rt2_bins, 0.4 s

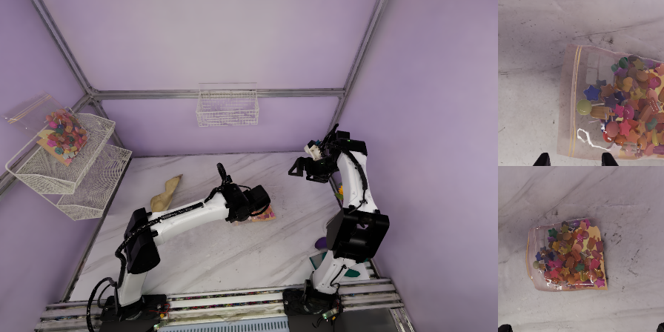R 377 -289 250, 33 51 -79, 13 -86 -50, 92. L 297 -32 167, 60 15 -79, 35 -93 8, 31. Camera -116 -64 842, 67 -3 -74, -3 -100 2

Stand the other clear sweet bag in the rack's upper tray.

0 128 128 128 128 128 128 0 126 122 122 121 128 132 172
